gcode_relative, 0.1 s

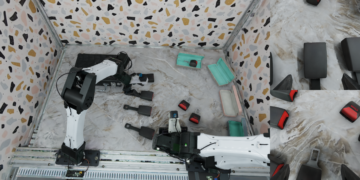R 141 -130 74, 67 1 -74, 8 -100 5, 75. L 353 22 62, -18 -72 -67, -97 22 2, 74. Camera -94 32 823, 51 2 -86, 5 -100 0

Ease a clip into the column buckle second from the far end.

T1 G91 G1 X-6.1 Y2.4 Z-1.4 A0.5 B0.2 C-1.2 S75.7
T2 G91 G1 X0.0 Y0.0 Z0.0 A0.0 B0.0 C0.0 S76.4
